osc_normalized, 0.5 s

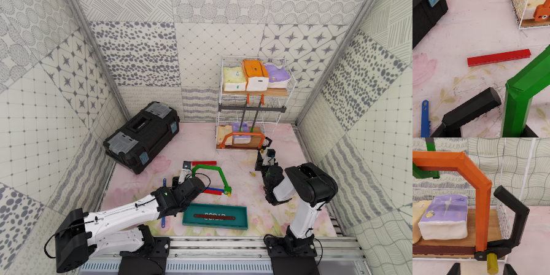R 406 -245 120, 100 -3 -8, -3 -100 0, 39. L 236 136 165, 80 -5 -60, -10 -99 -5, 61. Camera -119 62 894, 63 -1 -78, 0 -100 1

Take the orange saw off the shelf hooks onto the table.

[0.000, 0.000, 0.000, 0.000, 0.000, 0.000, 0.14, 0.000, -0.004, -0.001, 0.003, -0.001, 0.007, 0.58]
